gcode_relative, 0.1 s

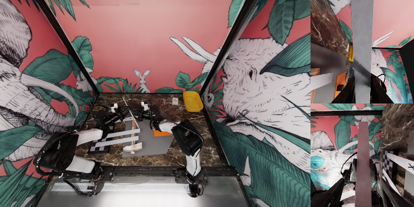R 356 111 206, 22 98 -1, -2 -1 -100, 70. L 385 144 200, 70 -71 -2, 3 0 100, 30. Camera -43 -67 796, 64 1 -77, 3 -100 1

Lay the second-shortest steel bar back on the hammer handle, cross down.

T1 G91 G1 X-0.7 Y-0.3 Z-2.2 A-0.4 B0.2 C0.2 S67.1
T2 G91 G1 X-0.2 Y0.2 Z1.0 A0.0 B0.0 C0.0 S0.0
